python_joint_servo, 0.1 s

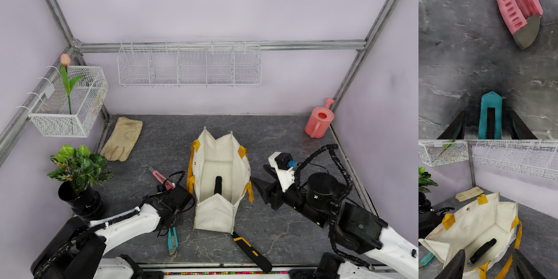R joints 52 45 48 -19 9 3, 214 -87 310, 73 63 -26, 65 -76 -2, 54. L joints -38 76 32 -33 -18 -50, 207 204 15, 34 11 -93, 25 -97 -2, 49. Camera -115 59 866, 63 -1 -77, -1 -100 0
right.servo_j([0.900, 0.781, 0.839, -0.336, 0.160, 0.057])
right.gripper.move(0.054)
left.servo_j([-0.664, 1.319, 0.554, -0.576, -0.314, -0.877])
left.gripper.move(0.049)

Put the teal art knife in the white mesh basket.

left.servo_j([-0.658, 1.337, 0.545, -0.536, -0.307, -0.870])
left.gripper.move(0.050)
